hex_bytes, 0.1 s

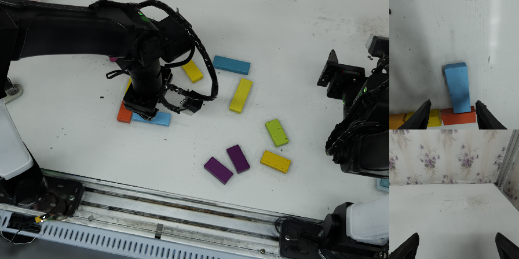R 329 589 443, 21 18 96, 98 0 -21, 91. L -95 675 382, -1 100 0, -33 0 -95, 54. Camera 720, 0 90 43, 100 0 0

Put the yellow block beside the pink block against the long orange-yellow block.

80080080080080080000081A7537E77F97FD89268F
